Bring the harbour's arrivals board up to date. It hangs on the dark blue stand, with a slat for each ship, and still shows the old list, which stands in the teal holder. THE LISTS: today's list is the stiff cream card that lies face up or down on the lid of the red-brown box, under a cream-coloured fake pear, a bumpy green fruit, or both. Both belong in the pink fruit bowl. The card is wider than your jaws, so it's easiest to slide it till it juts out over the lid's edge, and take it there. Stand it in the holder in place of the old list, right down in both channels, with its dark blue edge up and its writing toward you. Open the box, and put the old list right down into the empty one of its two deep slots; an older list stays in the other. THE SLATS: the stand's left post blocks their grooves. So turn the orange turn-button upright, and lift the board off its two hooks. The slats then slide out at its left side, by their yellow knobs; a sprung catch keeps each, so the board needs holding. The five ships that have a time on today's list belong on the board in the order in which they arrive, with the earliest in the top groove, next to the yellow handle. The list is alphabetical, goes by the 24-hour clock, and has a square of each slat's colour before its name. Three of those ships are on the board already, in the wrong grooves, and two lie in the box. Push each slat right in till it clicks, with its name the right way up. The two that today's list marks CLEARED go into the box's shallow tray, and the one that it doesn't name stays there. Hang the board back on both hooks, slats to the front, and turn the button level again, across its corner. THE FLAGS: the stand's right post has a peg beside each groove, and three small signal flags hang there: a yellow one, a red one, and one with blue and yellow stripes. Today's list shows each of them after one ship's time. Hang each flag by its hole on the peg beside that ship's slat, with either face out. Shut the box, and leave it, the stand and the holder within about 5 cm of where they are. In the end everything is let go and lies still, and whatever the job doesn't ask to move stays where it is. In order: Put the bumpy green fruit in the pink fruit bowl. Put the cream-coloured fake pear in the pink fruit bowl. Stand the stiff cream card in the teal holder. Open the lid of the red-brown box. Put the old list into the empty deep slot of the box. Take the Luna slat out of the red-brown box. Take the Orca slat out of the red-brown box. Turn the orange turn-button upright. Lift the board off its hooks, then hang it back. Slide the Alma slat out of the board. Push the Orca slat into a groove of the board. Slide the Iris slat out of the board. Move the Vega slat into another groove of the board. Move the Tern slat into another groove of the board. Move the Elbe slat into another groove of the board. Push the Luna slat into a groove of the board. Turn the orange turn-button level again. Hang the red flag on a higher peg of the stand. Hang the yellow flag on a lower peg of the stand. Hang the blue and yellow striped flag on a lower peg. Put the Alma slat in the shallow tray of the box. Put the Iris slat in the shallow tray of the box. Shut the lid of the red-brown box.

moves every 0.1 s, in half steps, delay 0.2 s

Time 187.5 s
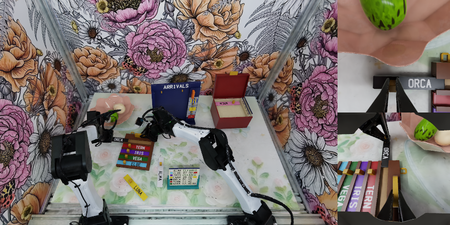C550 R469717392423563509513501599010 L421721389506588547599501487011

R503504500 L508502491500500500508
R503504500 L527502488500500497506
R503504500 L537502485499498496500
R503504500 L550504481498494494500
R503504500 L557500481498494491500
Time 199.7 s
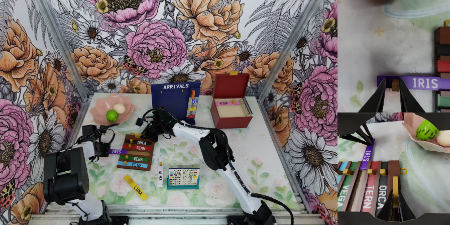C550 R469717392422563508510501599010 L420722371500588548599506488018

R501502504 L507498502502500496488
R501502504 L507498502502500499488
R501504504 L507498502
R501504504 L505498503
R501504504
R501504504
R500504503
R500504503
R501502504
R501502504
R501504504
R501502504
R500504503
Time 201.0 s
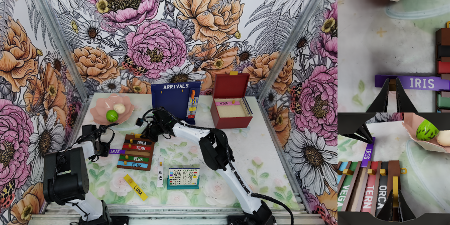C550 R469717392422563508510501599010 L419721371500588548599506489012

R501502504
R501504504
R501504504 L490498503500502497490
R501504504 L478498505
R500502503 L465498509500502494490
R501504504 L454498510499502493490
R501502504 L444494511500502494490
R500504503 L441488511500502497490
R501504504 L453462503
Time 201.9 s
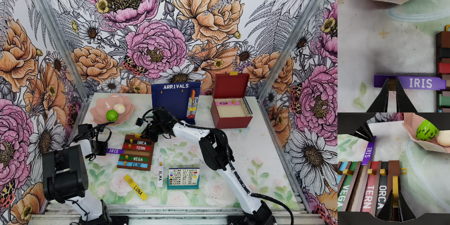C550 R469717392422563508511501599010 L418721372505588548599501488011

R501504504 L475446489497508497490
R501502504 L495434473495510497490
R500502503 L505422462495512497490
R500504503 L546430440495520497490
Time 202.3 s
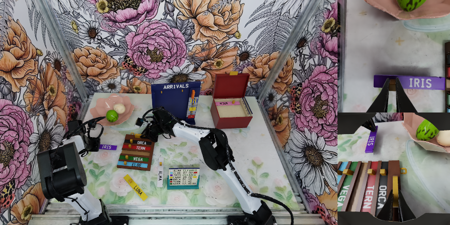C550 R469717392422563508511501599010 L409716375503587550600502491011

R501504504 L583446422495530497490
R501502504 L622472396490538495490
R500502503 L649494382488544495490
R501504504 L652506376486544493490
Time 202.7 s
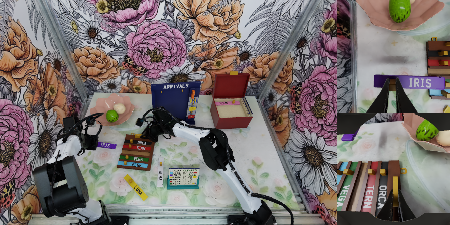C550 R469717392422563508511501599010 L414703370505585552599504484011

R501502504 L648506377488542495490
R501502504 L643512381489540496490
R501502504 L640520384487536498490
R501504504 L631542389484532500490
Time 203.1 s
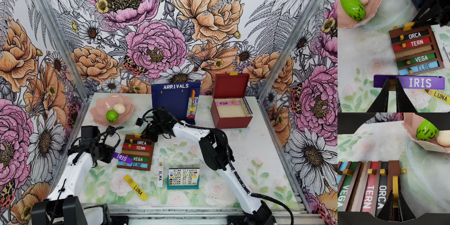C550 R469717392422563508511501599010 L439700354519585549591504459011

R501502504 L622556396486526502490
R501502504 L598566414487518503490
R500504503 L580564437493512504490
R501504504 L551544470498502501490
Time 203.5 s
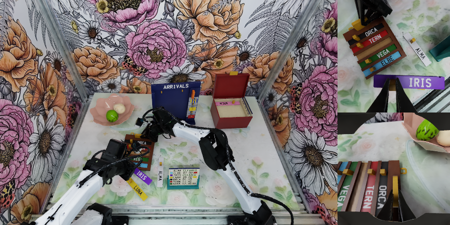C550 R469717392422563508511501599010 L465704337532586539576500435011

R501504504 L532532488501496502490
R501502504 L511518501503492500490
R501502504 L497512505503492503490
R501502504 L491510505501494504490
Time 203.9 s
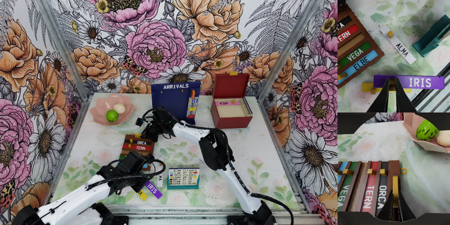C550 R469717392422563508511501599010 L475710330535587533571498430011

R500504503 L488512502
R501504504 L489512499
R501504504 L489510499
R501504504 L490510498
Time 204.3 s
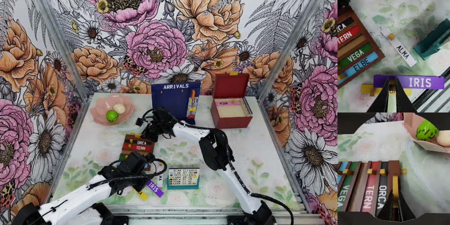C550 R469717392422563508511501599010 L476711331535587535573499432011

R501502504 L492508496
R500502503 L493506498
R500504503 L496504498
R501502504
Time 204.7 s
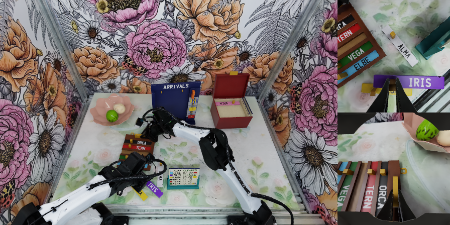C550 R469717392422563508511501599010 L475712331533587536573500432011

R501504504
R500502503
R500504503 L499512498
R501502504 L499522498
R501502504 L500532500
R501502504 L503532503500500497490
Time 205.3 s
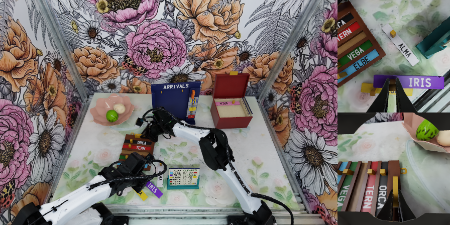C550 R469717392422563508511501599010 L474713330532588535574500432011

R501502504 L506524508
R501504504 L509518511505498493490
R500502503 L510512512506498495490
R500502503 L509510511506498495490
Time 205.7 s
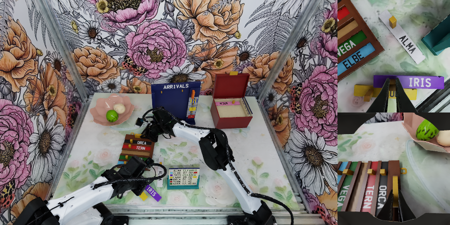C550 R469717392422563508511501599010 L473719329531589533574500432011

R501502504 L509508511503500495490
R501504504 L508506509503498495490
R501504504 L508502509
R500504503 L505500506
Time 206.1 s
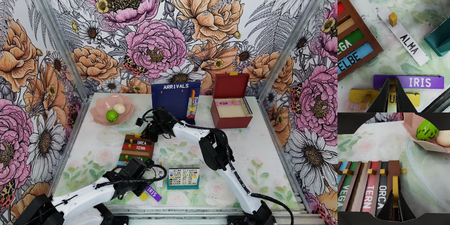C550 R469717392422563508511501599010 L474722329531589534574500432011

R500504503 L505500503
R501504504 L504500502
R501502504 L504500502
R500502503
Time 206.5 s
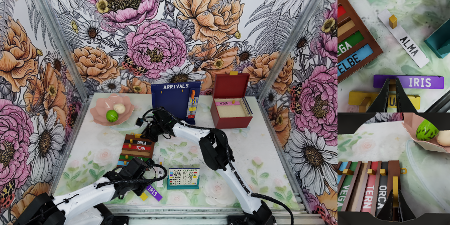C550 R469717392422563508511501599010 L474722330532588535574500432011

R501504504
R500504503
R500502503
R501504504
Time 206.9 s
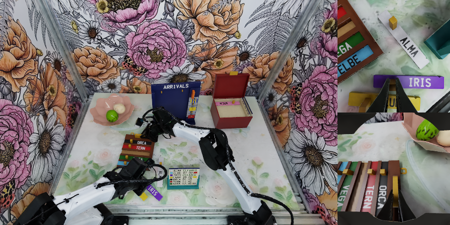C550 R469717392422563508511501599010 L475722330533588535574500433011

R501502504
R501502504
R501502504
R500504503 L499502498500502500517
R500504503 L499500498500500500517
R501504504 L500500500500502500515
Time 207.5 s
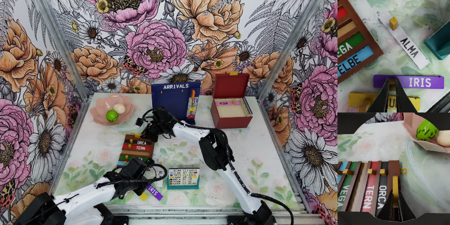C550 R469717392422563508511501599010 L475722330533588536574499433011

R501504504
R501502504
R501502504 L501496502
R500502503 L500484500
R501502504 L499470498
R501504504 L494452500500498500500
R501504504 L493436501
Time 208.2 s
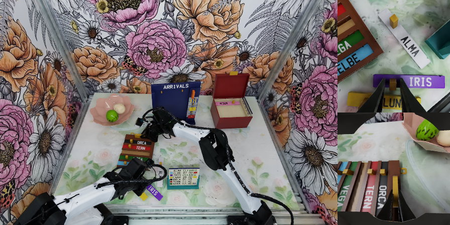C550 R469717392422563508511501599010 L474722330532588535574499433027

R501502504 L471436519499480498500
R500504503 L451446531496462498500
R501504504 L422462553492438496500
R501504504 L409468569490422495500
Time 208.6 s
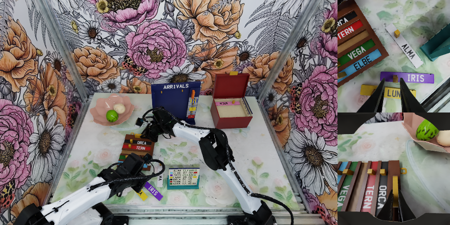C550 R469717392422563508511501599010 L472713333532586539578499437027

R500504503 L408480586492424494500
R500502503 L417490594495432494500
R501504504 L436506594499452496500
R501504504 L454512597505470496500
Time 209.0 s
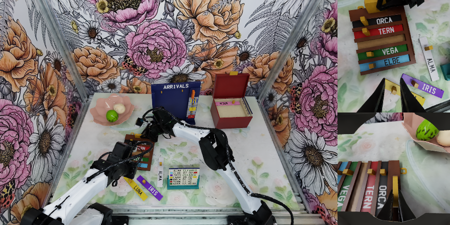C550 R469717392422563508511501599010 L459710343519588544595494471027

R501502504 L473508583510484497500
R501504504 L486500570513494497500
R501502504 L499486548514500498500
R500504503 L504482536512502498500
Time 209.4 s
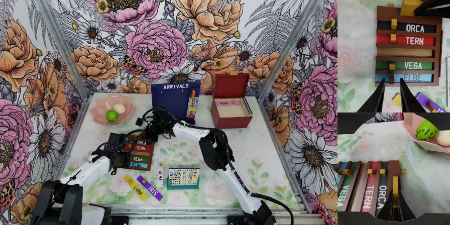C550 R469717392422563508511501599010 L451715353510590542599494489027

R501504504 L505480525510504499500
R501502504 L506484519507502499500
R501504504 L503486516506502500500
R501504504 L504486515
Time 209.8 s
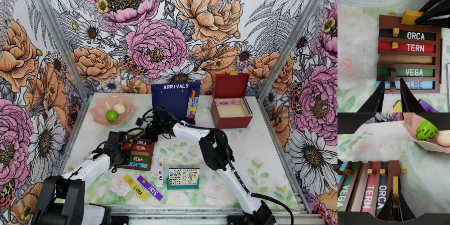C550 R469717392422563508511501599010 L450715357511588545599493490027

R500502503 L503488513
R501504504 L502494509
R501504504
R500502503
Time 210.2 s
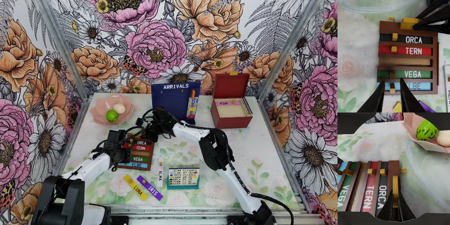C550 R469717392422563508511501599010 L451714359511587547599493490027

R500502503
R501504504
R501502504
R501504504 L503506500
R500502503 L506514500
R501502504 L504522502
R501504504 L504528499
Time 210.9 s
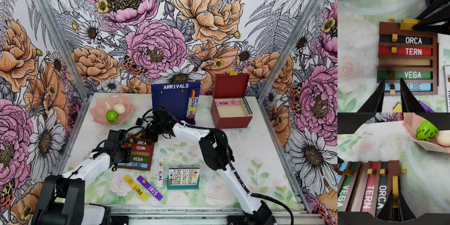C550 R469717392422563508511501599010 L451714359511587548599493489027

R501504504 L503528495
R501502504 L502530490
R501502504 L501530492
R501502504 L499528490
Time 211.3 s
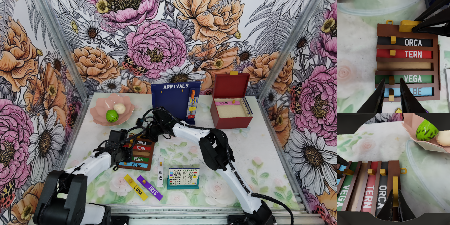C550 R469717392422563508511501599010 L452716361512587549599493488027

R501502504 L499530490
R500504503 L499530490
R501504504 L498528488
R501504504 L498522486
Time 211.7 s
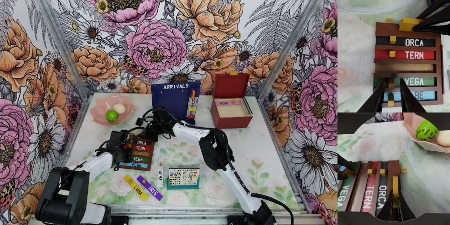C550 R469717392422563508511501599010 L452718362512586549599493488027

R501502504 L498518486
R501504504 L498516486
R501502504 L499516483
R501504504 L499516483
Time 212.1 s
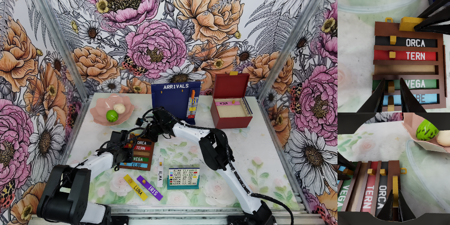C550 R469717392422563508511501599010 L452719362512586549599493488027

R501504504 L497514484
R501502504 L498508491
R501504504 L499504496
R500502503
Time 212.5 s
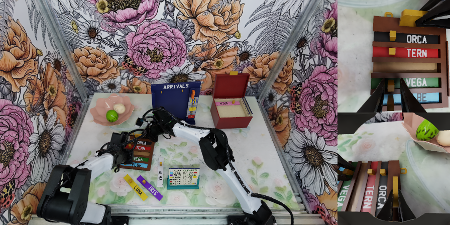C550 R469717392422563508511501599010 L452720361512587548599493488027

R501502504
R501502504
R501502504
R501504504
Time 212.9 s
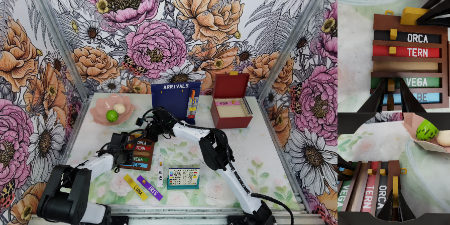C550 R469717392422563508511501599010 L452721360511587548599493489027

R501504504 L492500499500502500490
R501502504 L484502500500500500490
R501502504 L480502501500500500494
R501502504 L476500502
R501504504 L477498504
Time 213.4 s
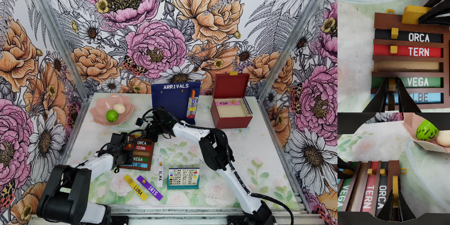C550 R469717392422563508511501599010 L451721360511587547599493490018

R501504504 L474498504
R501502504 L467500504
R500504503 L460500505
R501504504 L443500507502498512500
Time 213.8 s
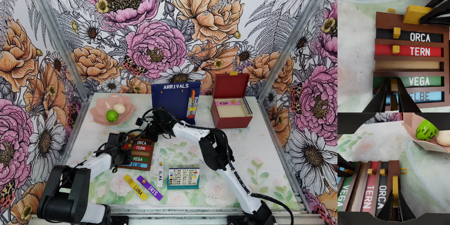C550 R469717392422563508511501599010 L450721360514587547599490488018

R503504503 L430500507501498517500
R507504505 L420500508501498520540
R507504505 L424498507501500520540
R507504505 L427498507500504516540
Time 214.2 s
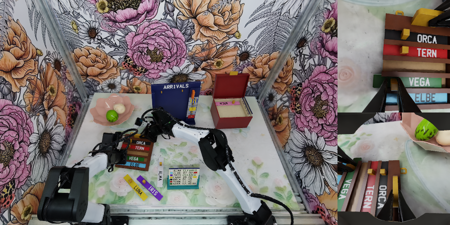C550 R468717392423563509513502599010 L443721361511587548599493490027

R507504505 L424496509500506516535
R505504503 L422494514500508513526
R505504503 L422494514500508513509
R504504502 L434494512501510510500
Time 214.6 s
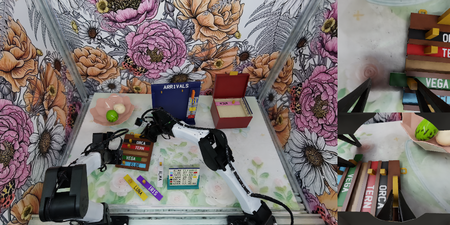C550 R468717392423563509513501599010 L432722362504587548600499492086

R503504500 L444496508501510510500
L464496507499508508500
L477496507499506508500
L481496506499504508500
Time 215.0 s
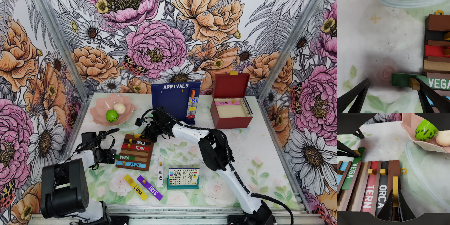C550 R468717392423563509513501599010 L423722363503587549600502491091

L480496504498502507500
L481496503498502507500
L481496503500500506500
L483496501500500506460
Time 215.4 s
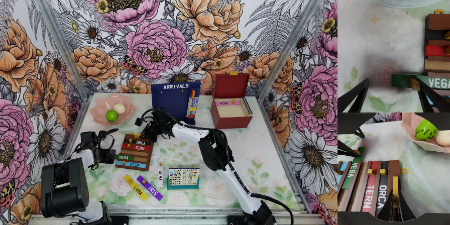C550 R468717392423563509513501599010 L422721363504587549599502488091

L490498501500500503460
L494498502500500503460
L504494505502502499460
L504496505502500499460
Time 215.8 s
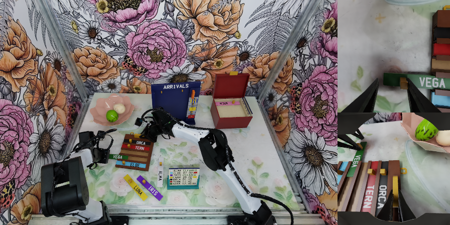C550 R468717392423563509513501599010 L419722363500588548599506489048

L507496505503500497475
L505496503503500497488
R503504500 L505496503503500497489
L505498503502500499489
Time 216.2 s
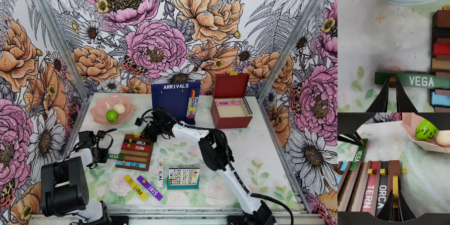C550 R468717392423563509513501599010 L419721363500588547599506488012

R503504500 L503498503
R503504500 L503498503
hold
R503504500
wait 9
L490498506502500499490
L478498508502502496490
L465496514500504494490
L453496519500504494490
L446494520500506497490
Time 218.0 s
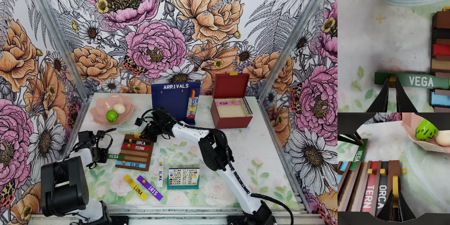C550 R468717392423563509513501599010 L419721363502588548599504489012

L443492522502506499490
L444478524503502500490
L453466522503500500490
L486476520500482497490
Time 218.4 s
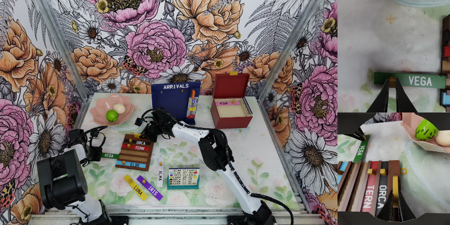C550 R468717392423563509513501599010 L411721365504588547599501490011

L510496518495466494490
R502504499 L520518504494460492490
L516522500493462495490
L505528485495472497490
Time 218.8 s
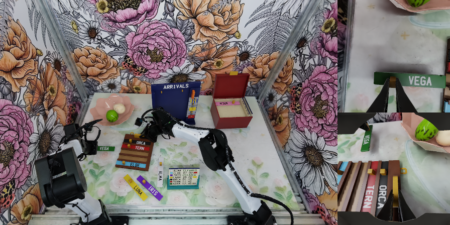C550 R468717392423563509513501599010 L407716370499586550600502498011

L505534472493482498490
L510534468492492499490
L512526474494496500490
L510514484
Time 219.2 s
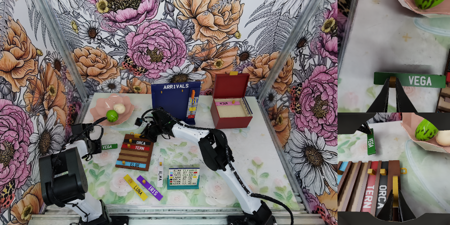C550 R468717392423563509513501599010 L410719371494587549599500513011

L505508488
L501506489
L502506487
L502506487
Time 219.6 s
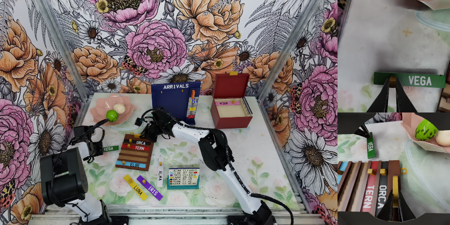C550 R468717392423563509513501599010 L411721370494587549599499515011

L504506486
L502504487
R502504499 L502502490
L502502493
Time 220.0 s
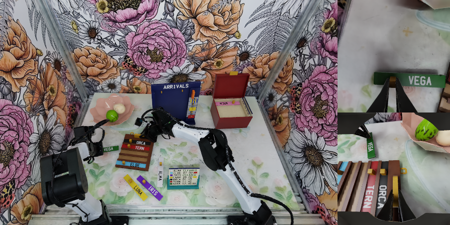C550 R468717392423563509513501599010 L411721369493587549599499515011

R503504500 L502504493
L502504493
R503504500 L502504496
L502502496
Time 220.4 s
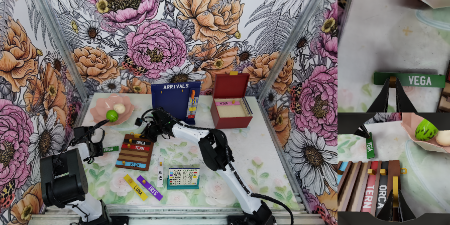C550 R468717392423563509513501599010 L411721369493587549599499515011

hold
hold
hold
hold
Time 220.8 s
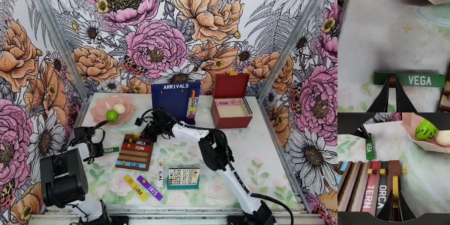C550 R468717392423563509513501599010 L412721368494588548599500514011

hold
L500500497
L500500494
L501498492498498501490
L501498492
L502498490
L502500487498496501490
L502500490
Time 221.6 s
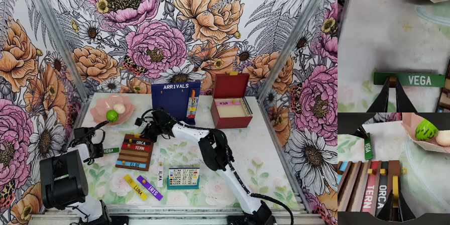C550 R468717392423563509513501599010 L412721367493588548599500514011

L502500496
L504500499
L509502498
L512502498
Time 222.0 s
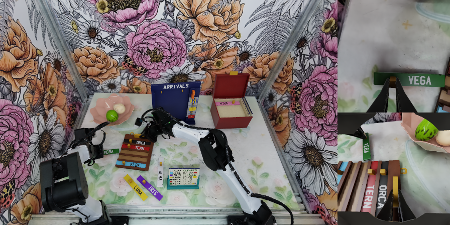C550 R468717392423563509513501599010 L412720365492588547599501514011

L512502498500498497490
L504500499502502499490
L499500498502504499490
L499500498502508499490
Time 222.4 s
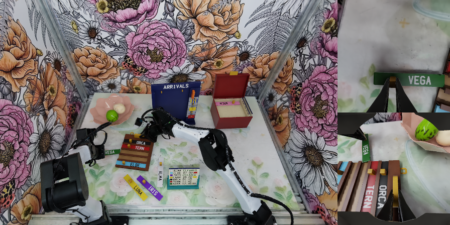C550 R468717392423563509513501599010 L414721365492588547599502513011

L500500500502512499490
L504500505500514497490
L508500506500518497490
L512500508499518498490
